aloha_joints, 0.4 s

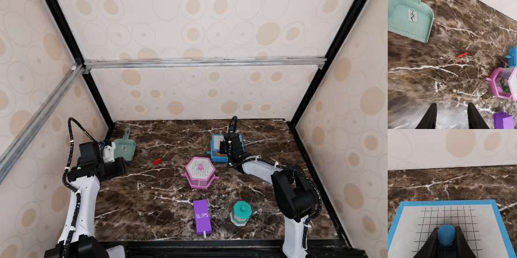R joints 26 115 75 8 23 14, 525 -119 119, 87 0 -49, -1 -100 -1, 20. L joints 19 72 63 -48 23 -4, 320 343 198, 60 -21 -77, 14 -92 36, 36. Camera -109 38 907, 67 2 -74, 2 -100 -1
[0.333, 1.259, 1.104, -0.836, 0.405, -0.063, 0.38, 0.460, 2.007, 1.307, 0.143, 0.397, 0.246, 0.21]

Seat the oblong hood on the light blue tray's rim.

[0.333, 1.259, 1.104, -0.836, 0.405, -0.063, 0.39, 0.459, 2.022, 1.297, 0.156, 0.391, 0.239, 0.00]
